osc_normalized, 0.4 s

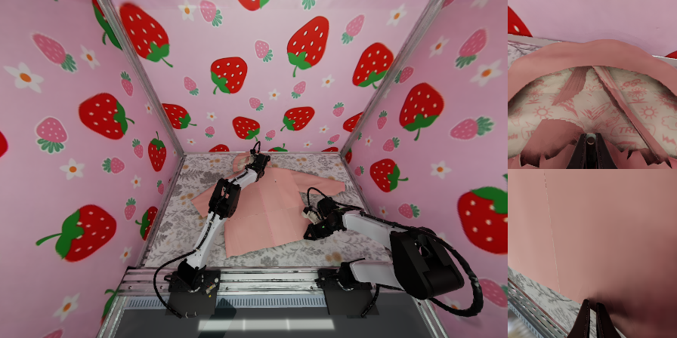R 165 -188 23, -8 49 -87, 25 -83 -49, 8. L 609 67 35, 79 18 -59, 22 -98 -1, 11. Camera -52 63 799, 64 0 -77, -1 -100 0

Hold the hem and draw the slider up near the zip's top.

[0.000, -0.002, 0.000, 0.004, -0.001, 0.000, 0.86, -0.003, -0.002, 0.001, 0.000, 0.000, 0.000, 1.00]
